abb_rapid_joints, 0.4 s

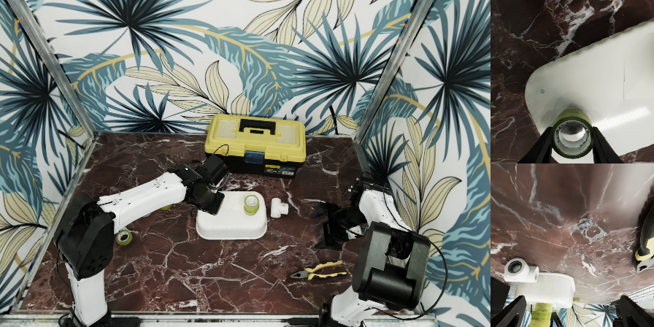R joints -19 90 58 -63 -30 71, 259 -300 86, 8 50 -86, -100 4 -7, 89. L joints -42 110 88 -49 -7 -19, 341 30 96, 29 -12 -95, -38 -93 0, 41. Camera -115 -58 883, 62 -2 -78, 0 -100 3
T_ROB_R: MoveAbsJ [-18.7,90.1,58.4,-62.7,-30.5,71.2], vmax, fine, tool0;
T_ROB_R: g_MoveTo 89.3;
T_ROB_L: MoveAbsJ [-41.7,110.3,87.9,-49.3,-6.7,-18.7], vmax, fine, tool0;
T_ROB_L: g_MoveTo 40.5;

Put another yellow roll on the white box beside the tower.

T_ROB_R: g_MoveTo 90.0;
T_ROB_L: MoveAbsJ [-41.9,110.9,87.8,-48.0,-7.2,-19.5], vmax, fine, tool0;
T_ROB_L: g_MoveTo 29.9;
